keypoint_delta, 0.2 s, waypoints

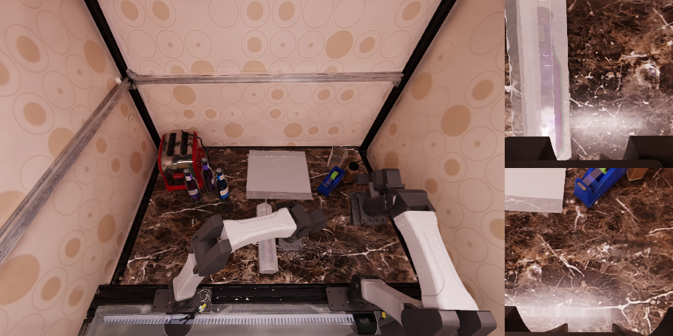R 366 677 322, -1 91 41, 100 0 3, 50. L 124 790 268, -4 97 25, 100 3 3, 24. Camera 876, 0 77 64, 100 0 0

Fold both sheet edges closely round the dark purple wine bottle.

R500500500504500500495500499 L502486497513498503504501501
